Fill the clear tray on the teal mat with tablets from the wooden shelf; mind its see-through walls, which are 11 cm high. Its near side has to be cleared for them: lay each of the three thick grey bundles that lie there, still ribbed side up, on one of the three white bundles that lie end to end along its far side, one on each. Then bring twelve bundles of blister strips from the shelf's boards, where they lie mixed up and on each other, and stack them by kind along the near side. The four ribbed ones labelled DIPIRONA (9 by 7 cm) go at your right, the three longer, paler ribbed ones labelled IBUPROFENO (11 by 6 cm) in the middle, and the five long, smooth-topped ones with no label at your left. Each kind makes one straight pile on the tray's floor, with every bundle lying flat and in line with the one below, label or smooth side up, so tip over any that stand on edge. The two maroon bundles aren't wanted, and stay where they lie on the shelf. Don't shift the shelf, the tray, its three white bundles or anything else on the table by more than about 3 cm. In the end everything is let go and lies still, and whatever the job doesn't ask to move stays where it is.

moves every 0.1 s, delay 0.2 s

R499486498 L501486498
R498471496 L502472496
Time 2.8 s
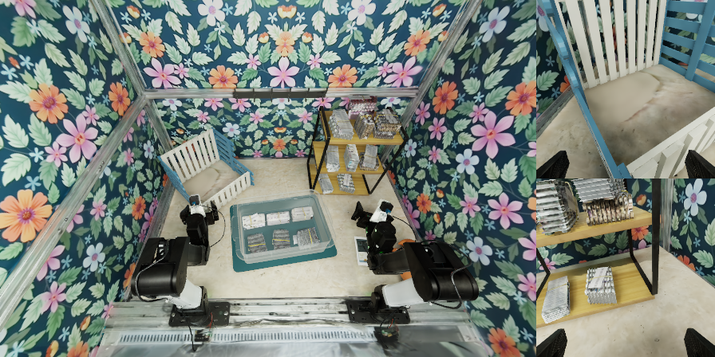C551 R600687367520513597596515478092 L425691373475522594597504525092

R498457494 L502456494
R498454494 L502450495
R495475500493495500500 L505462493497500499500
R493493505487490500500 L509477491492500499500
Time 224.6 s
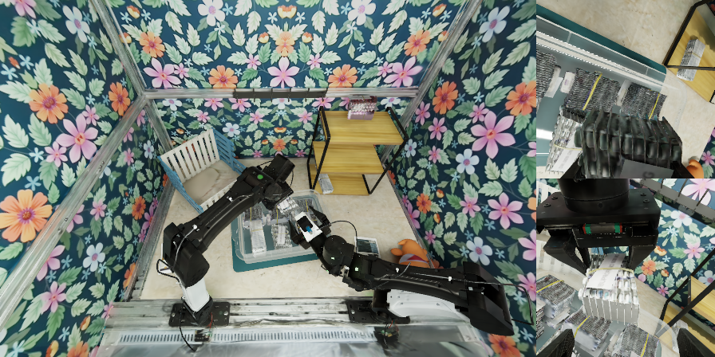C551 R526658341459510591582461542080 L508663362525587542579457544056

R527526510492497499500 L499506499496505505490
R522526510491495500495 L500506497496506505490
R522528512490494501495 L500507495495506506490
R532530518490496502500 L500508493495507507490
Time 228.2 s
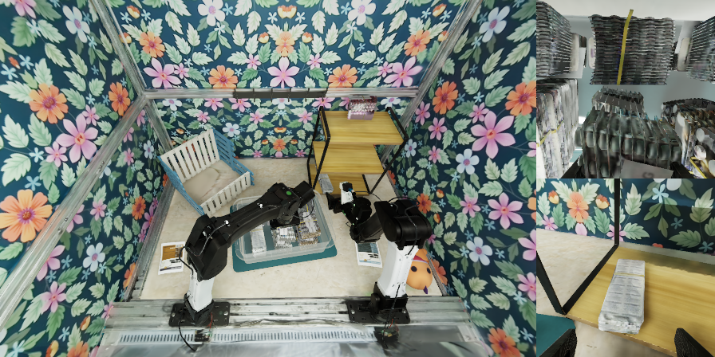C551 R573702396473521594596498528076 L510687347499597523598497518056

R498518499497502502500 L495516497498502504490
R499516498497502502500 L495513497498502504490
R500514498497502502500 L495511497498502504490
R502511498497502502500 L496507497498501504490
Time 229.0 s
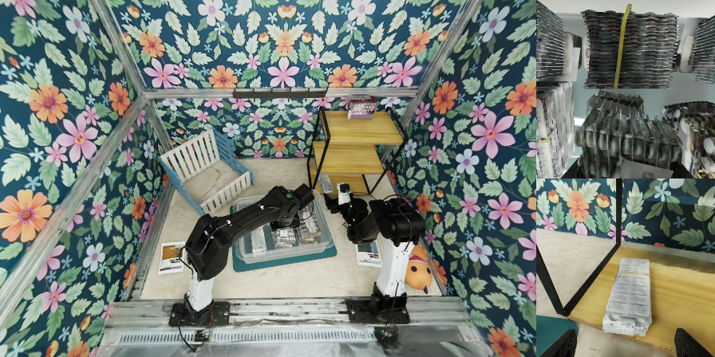C551 R571704397473520594596499527076 L510690347500597524598496517056

R501509498497501501500 L495506496498501504490
R501506498 L495504497498501503490
R501504498 L496502498
R500503498 L498500499
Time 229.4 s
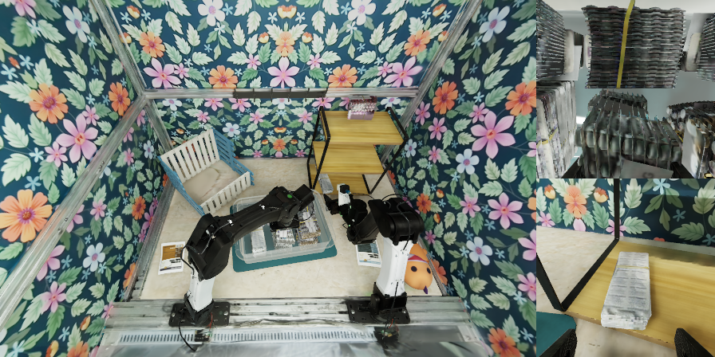C551 R572706397474522594596500526076 L510691346497597522599499517056

R500503498
R500502498
R500502498
R500502498
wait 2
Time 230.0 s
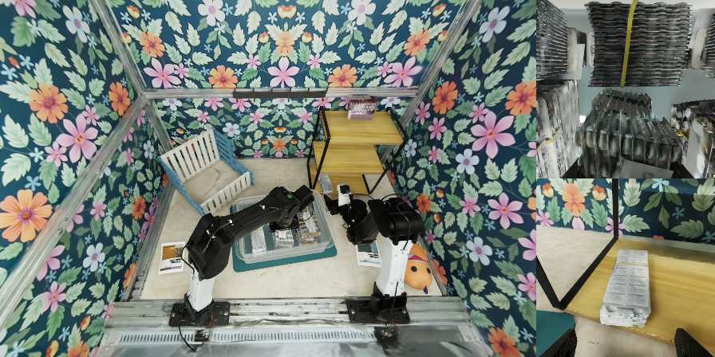C551 R572707396475523594597500526076 L509691346497598522599500516056

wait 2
R498502506500503500500 L500504501
R496503511500507500500 L500508501
R494506519500506500500 L500510500
R496507526501505500500 L502509501
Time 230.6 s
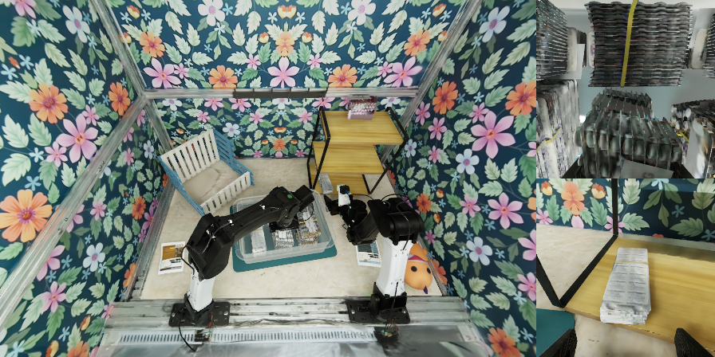C551 R571708396476523594597500524076 L509692346496598522599501516056

R501505521501504500500 L503505502
R502503519500503500500 L503504503
R501500517 L503504503
R499499520 L503504502
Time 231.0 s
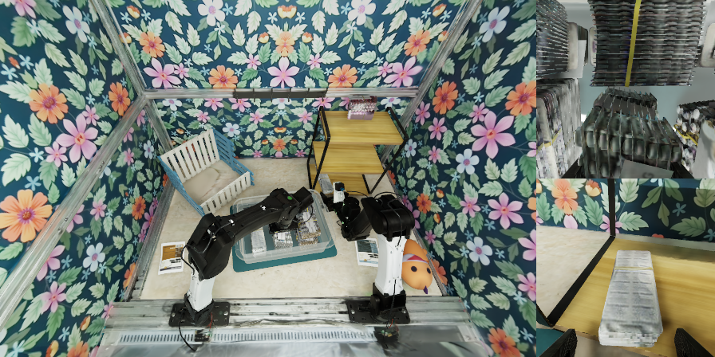C551 R569710402479523595598500521076 L508694345495598521599501516056

R499500518 L503504502
R499502515 L503504502
R500503513 L503503502
R499502512 L503502502
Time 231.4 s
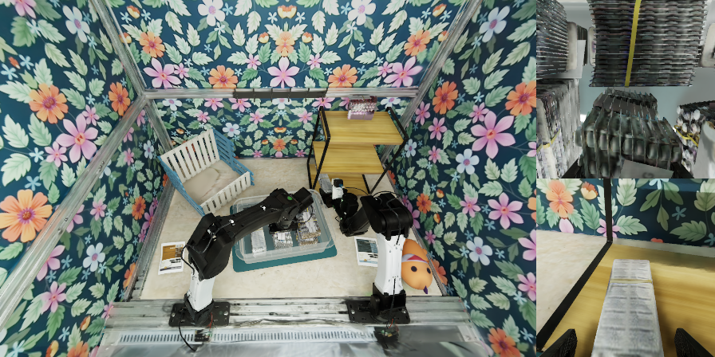C551 R569709407480523595598500521076 L508694345495598521599501516056

R500501510 L503502502
R502502507500501501485 L503502502
R505503506501501501485 L503501502
R505503505501501501492 L503501502501500499517
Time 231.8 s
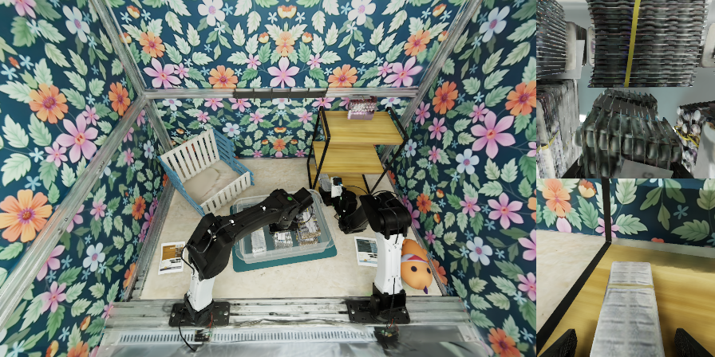C551 R568710409480524595598500521069 L508694345496598521599501516056

R504500506 L502501502501500499517
R502495506 L502501501500500499512
R502494506 L498498498
R502494506 L497497497
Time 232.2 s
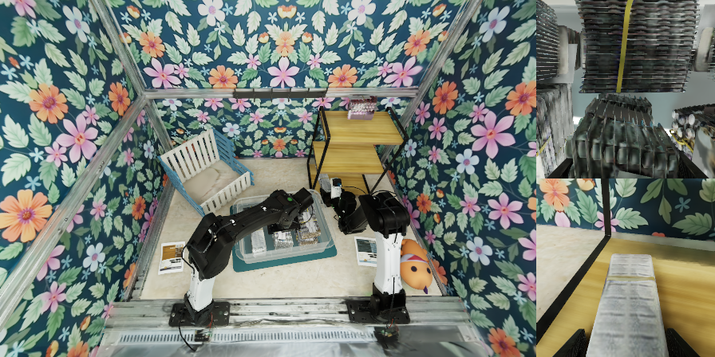C551 R568712409480525595598500521062 L510695347498597523599499516072

R502494506 L497497497
R502495505 L497497497
R503496503 L497497497
R502497502 L499497498
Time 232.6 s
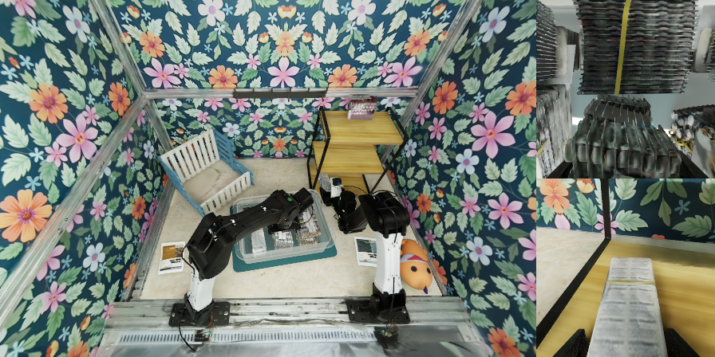C551 R568711410480524595598500521062 L510695347498597523599499516072

R502498501 L500497499
L501497499
hold
hold
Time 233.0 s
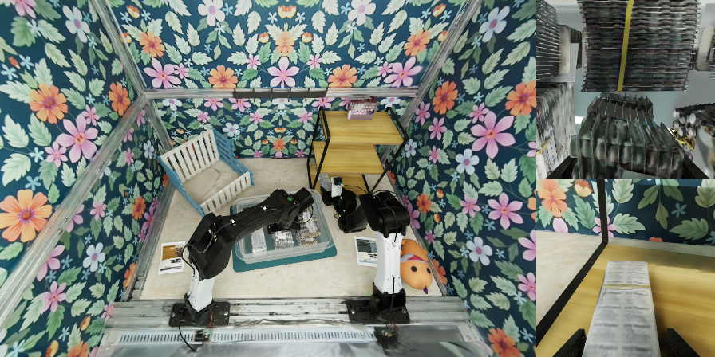C551 R569711410481523595598500520062 L509695346497597522599499516072

hold
hold
hold
R500500500500500500466 L500485501
R500500500500500500466 L500469501
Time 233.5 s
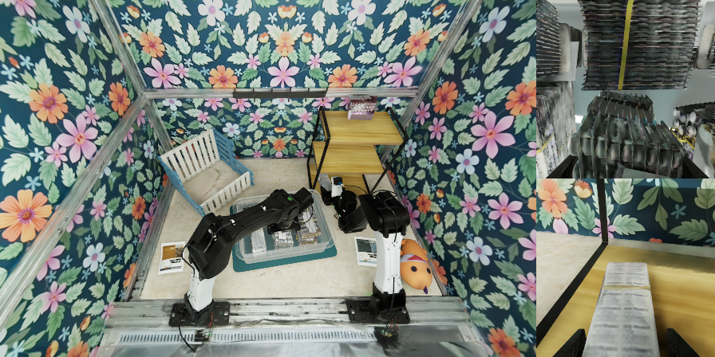C551 R569710411481523595598500520062 L509695346497598522599500516072

R500500500500500500482 L500467500
R500500500500500500486 L496465497
R500500500500500500486 L492465494498500503500
R500500500500500500486 L490464496499499502500
